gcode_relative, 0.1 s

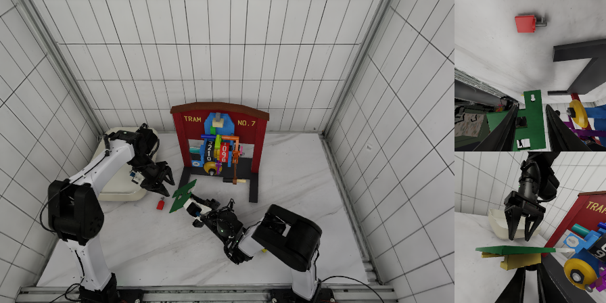R 283 61 156, 69 73 6, 64 -64 43, 14. L 329 144 142, -15 -47 -87, 96 -27 -2, 43. Camera -120 -62 880, 64 0 -76, 0 -100 0

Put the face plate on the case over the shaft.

T1 G91 G1 X-1.8 Y-0.4 Z2.5 A1.1 B2.2 C-0.4 S0.0
T2 G91 G1 X-3.7 Y3.2 Z-0.6 A0.5 B-3.3 C-2.5 S42.9
